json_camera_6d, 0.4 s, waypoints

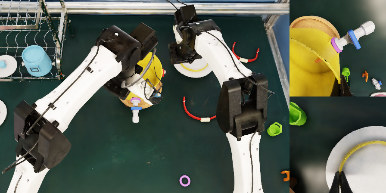R 124 -136 972, -10 14 98, 98 -15 12, 4. L -62 -24 805, -6 33 94, -52 80 -31, 3. Camera 866, 5 -43 -90
{"right": {"position": [0.124, -0.136, 0.972], "rotation": [-0.166, -0.978, 0.125, 0.981, -0.151, 0.122], "gripper": 0.004}, "left": {"position": [-0.062, -0.024, 0.805], "rotation": [0.852, 0.510, -0.119, -0.520, 0.795, -0.312], "gripper": 0.003}}

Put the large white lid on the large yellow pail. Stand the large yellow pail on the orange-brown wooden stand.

{"right": {"position": [0.124, -0.136, 0.972], "rotation": [-0.166, -0.978, 0.125, 0.981, -0.151, 0.122], "gripper": 0.000}, "left": {"position": [-0.051, -0.021, 0.808], "rotation": [0.850, 0.497, -0.175, -0.527, 0.795, -0.301], "gripper": 0.000}}
